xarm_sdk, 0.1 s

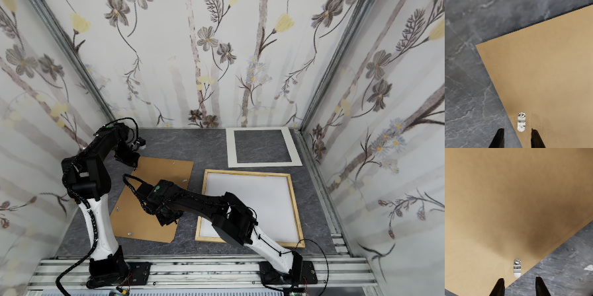R 190 136 38, 2 3 -100, 59 -81 -2, 23. L 459 389 36, 4 1 -100, -43 -90 -3, 21. Camera -60 -60 803, 64 -1 -77, -1 -100 1
right.set_servo_cartesian([190.1, 136.3, 38.4, -179.0, -1.9, 35.8])
right.set_gripper_position(211)
left.set_servo_cartesian([458.8, 389.0, 36.4, -178.5, -1.6, -25.2])
left.set_gripper_position(195)

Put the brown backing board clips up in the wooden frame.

right.set_servo_cartesian([189.8, 136.1, 36.9, -179.1, -1.7, 35.7])
right.set_gripper_position(204)
left.set_gripper_position(197)
